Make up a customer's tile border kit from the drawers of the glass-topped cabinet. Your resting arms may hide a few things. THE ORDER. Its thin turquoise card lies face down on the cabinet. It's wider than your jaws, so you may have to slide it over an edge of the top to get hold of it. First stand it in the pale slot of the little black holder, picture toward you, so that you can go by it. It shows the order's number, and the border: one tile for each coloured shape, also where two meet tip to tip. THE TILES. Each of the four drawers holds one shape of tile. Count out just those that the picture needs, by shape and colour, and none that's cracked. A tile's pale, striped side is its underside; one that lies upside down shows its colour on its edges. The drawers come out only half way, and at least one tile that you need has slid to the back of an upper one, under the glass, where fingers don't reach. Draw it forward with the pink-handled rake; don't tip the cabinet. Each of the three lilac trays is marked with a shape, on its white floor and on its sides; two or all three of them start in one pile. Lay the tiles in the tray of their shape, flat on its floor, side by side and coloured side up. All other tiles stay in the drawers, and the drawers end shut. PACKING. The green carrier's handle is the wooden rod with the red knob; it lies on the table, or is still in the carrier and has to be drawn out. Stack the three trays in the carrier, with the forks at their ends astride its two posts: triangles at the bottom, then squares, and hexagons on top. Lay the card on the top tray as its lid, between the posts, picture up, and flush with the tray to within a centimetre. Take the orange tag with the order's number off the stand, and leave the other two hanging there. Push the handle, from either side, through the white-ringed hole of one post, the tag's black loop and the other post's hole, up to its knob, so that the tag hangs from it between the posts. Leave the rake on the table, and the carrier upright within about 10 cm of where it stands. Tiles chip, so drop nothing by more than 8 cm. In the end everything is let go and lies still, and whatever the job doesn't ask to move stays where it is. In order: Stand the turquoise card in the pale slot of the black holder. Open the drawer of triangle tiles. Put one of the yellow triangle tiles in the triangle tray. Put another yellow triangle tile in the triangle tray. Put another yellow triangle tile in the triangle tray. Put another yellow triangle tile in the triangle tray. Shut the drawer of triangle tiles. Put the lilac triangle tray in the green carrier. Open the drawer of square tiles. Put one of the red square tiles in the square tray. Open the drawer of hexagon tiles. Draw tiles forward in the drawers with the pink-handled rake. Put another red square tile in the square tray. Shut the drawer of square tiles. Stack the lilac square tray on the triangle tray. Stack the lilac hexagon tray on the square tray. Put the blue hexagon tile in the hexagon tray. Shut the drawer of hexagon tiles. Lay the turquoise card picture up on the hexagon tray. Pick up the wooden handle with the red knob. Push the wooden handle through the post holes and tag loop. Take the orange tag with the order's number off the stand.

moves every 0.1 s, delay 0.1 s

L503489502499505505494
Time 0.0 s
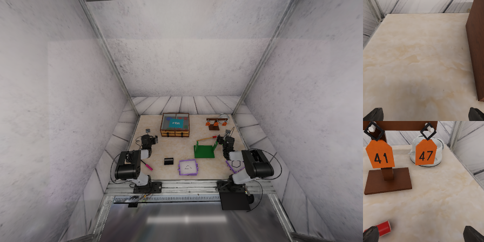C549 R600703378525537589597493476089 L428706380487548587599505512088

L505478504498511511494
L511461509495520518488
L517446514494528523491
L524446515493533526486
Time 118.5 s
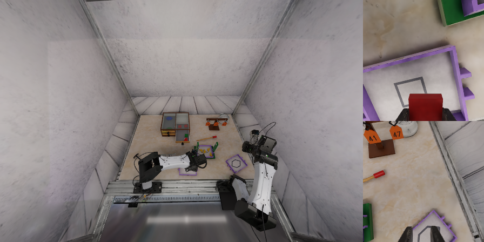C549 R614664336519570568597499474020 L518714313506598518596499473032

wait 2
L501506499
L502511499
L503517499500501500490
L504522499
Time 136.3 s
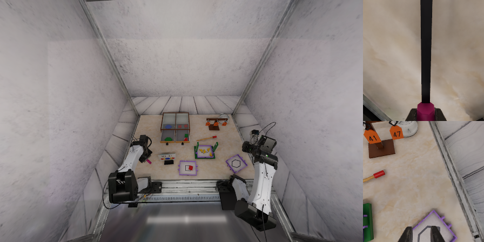C549 R614664336519570568597499474021 L429703328489599500562507578016

L534443513486520494490
L547449506489521494490
L554455501492521494490
L561468497496519493490
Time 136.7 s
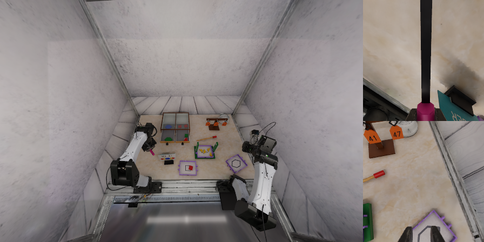C549 R614664336519570568597499474021 L443687338493600497579507561016

L564477498499517493490
L559486499501514494490
L555491501502512494490
L545494502502508495490
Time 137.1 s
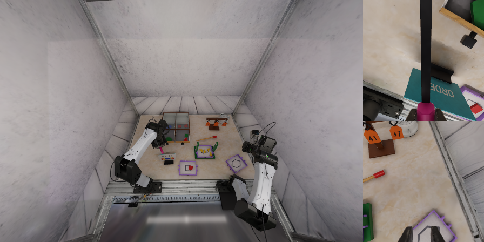C549 R614664336519570568597499474021 L463681338497600500590502543016

L539495505503506495490
L536496507504505495490
L535497507504505494490
L536498508504505494490
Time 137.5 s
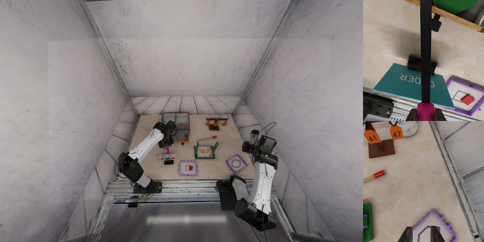C549 R614664336519570568597499474021 L475682339500600503594499535016

L536499508505505494490
L536501509505506495490
L535503509505506496490
L532507511506508497490
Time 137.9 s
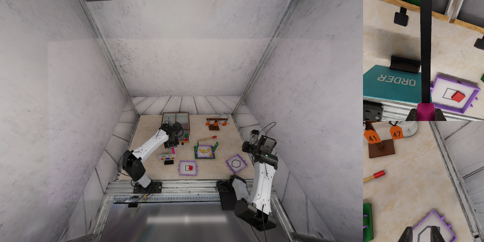C549 R614664336519570568597499474021 L485683339503600506596495528016

L530510513506509498490
L525514514507511500490
L520518514507512503490
L515522513507514505490
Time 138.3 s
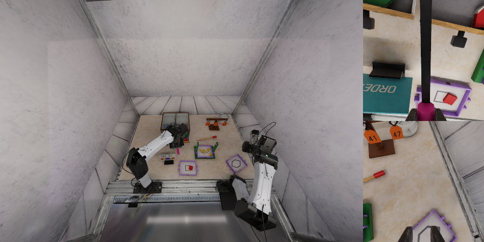C549 R614664336519570568597499474021 L493687341505599511598493519016

L511523512507515506490
L507518511506513506490
L504513511505511505490
L503506510504507503490
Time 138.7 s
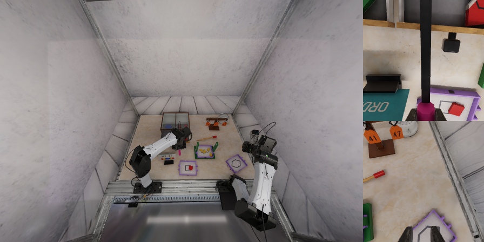C549 R614664336519570568597499474021 L496694343501599514600498507016

L501503507503505502490
L500502505502504502490
L500502504501503502490
L499502503501503502490
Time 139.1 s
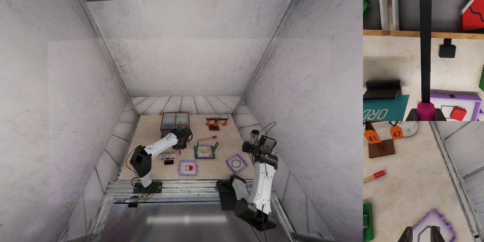C549 R614664336519570568597499474021 L496694344501599516600498505016

L500502503501503501490
L500502503
L500502502
L499501501
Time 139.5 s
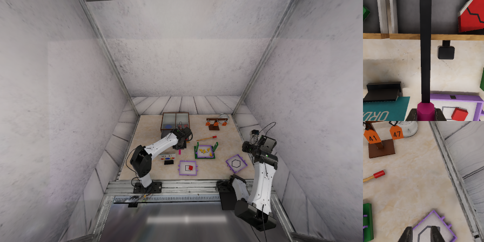C549 R614664336519570568597499474021 L497694344501599517600499503016

hold
hold
hold
L501501506495499500490
L502501512491500501490
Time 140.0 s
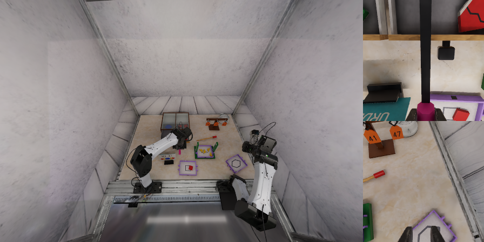C549 R614664336519570568597499475021 L497695344500599517600500502016

L504500514489501500490
L503498512488501499490
L501495502491501499490
L501494496493501498490
